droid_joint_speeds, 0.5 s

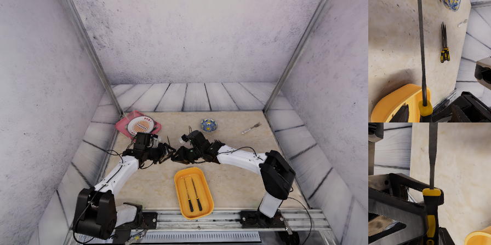R joints 50 102 71 -10 -30 57, 250 116 161, 5 82 -57, 13 -57 -81, 14. L joints -11 73 45 -24 42 -46, 283 135 163, 33 -75 -58, 16 -56 81, 44. Camera -133 60 888, 66 1 -75, -1 -100 -1

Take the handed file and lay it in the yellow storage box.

[0.00, 0.00, 0.00, 0.01, 0.01, 0.00, 1.00, 0.00, 0.00, 0.00, -0.01, 0.00, 0.00, 0.48]
